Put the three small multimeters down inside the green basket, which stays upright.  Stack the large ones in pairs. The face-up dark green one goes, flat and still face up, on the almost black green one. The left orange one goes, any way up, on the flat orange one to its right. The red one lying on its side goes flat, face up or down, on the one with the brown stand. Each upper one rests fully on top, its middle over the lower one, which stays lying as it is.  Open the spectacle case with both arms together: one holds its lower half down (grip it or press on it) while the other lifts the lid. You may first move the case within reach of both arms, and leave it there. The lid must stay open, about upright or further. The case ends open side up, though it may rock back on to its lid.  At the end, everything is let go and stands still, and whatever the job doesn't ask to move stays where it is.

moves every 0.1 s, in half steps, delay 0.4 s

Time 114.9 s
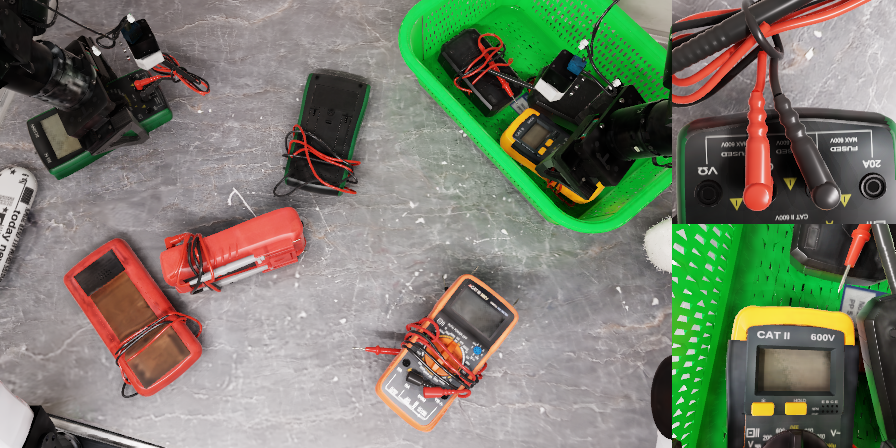C573 R571673328465590528564501577083 L433678341536592515550495414083

L545470520510466508500
L555470520510464508500
L559468525510462508500
L545468528512464509500
L557466533512464507500
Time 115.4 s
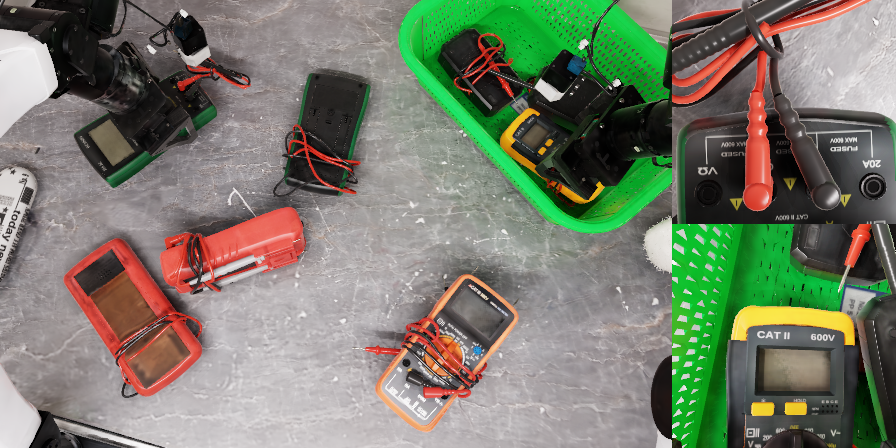C573 R571673328465590528564501577083 L447680341532593517563493423083

L563470535512460507500
L548476536512464507500
L557486529508464508500
L559492527506462508500
L547490528506464508500
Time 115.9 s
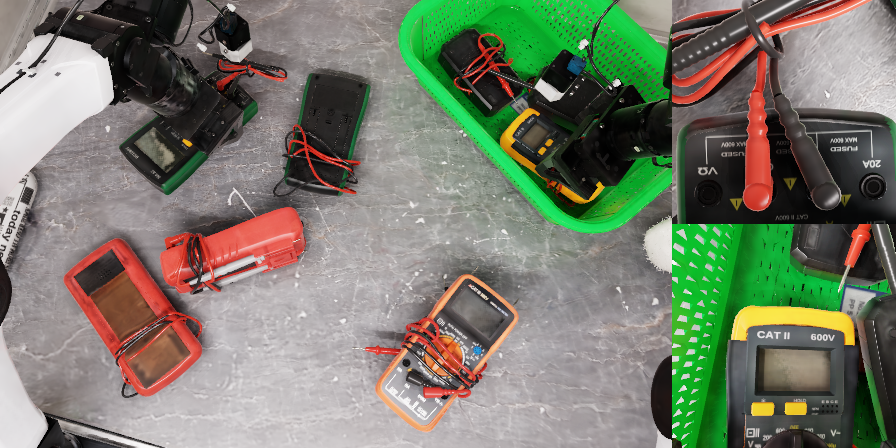C573 R571673328465590528564501577083 L459678340527594520573494432083

L555488524506464508500
L559486521506460508500
L545486522506464508500
L553488518506464510500
L551488516504462510500
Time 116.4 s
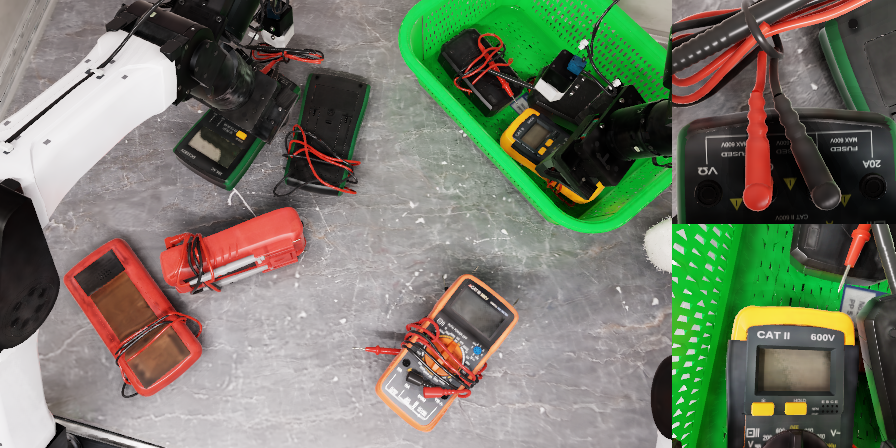C573 R571673328465590528564501577083 L475677343521595525584495446083

L541488520506464510500
L539492514506468510500
L528494509503470512500
L523494513505472512500
L517496513506474510500
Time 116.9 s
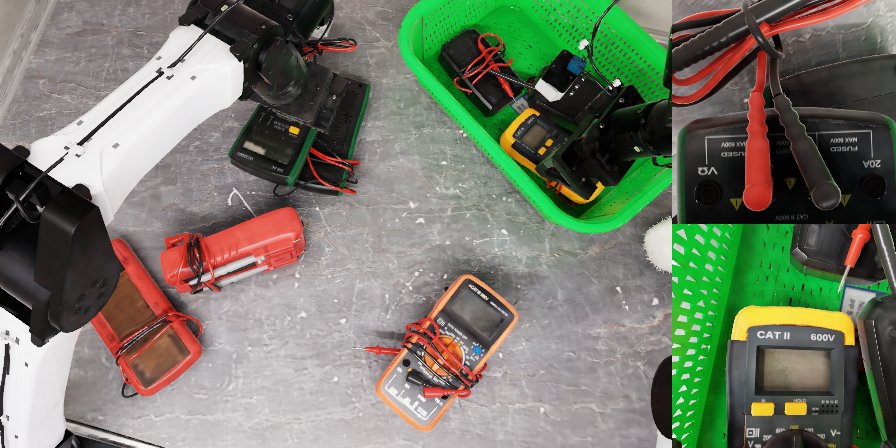C573 R571673328465590528564501577083 L488677344516595526591495460083

L504494508506480510500
L494500508506484510500
L486504509508488510500
L487508513510490510500
L489512514510492508500
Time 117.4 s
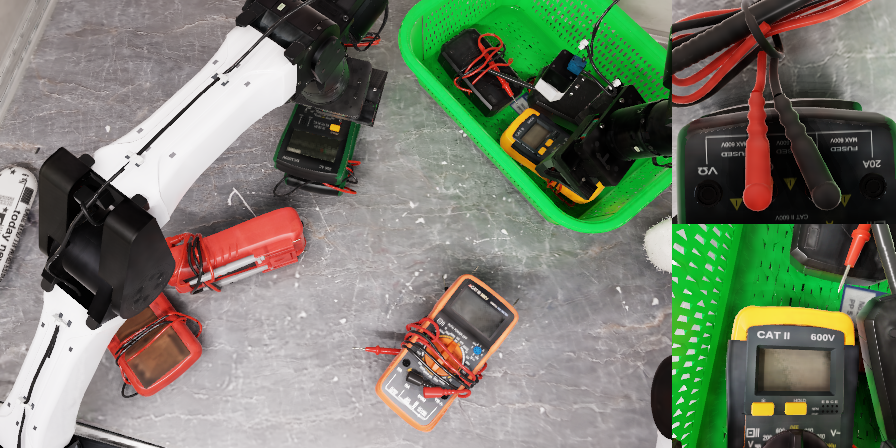C573 R571673328465590528564501577083 L499677345512595527596496472083

L493516514510494508500
L495518516510494508500
L497508518512494507500
L495508516512494507500
L493508516510496508500
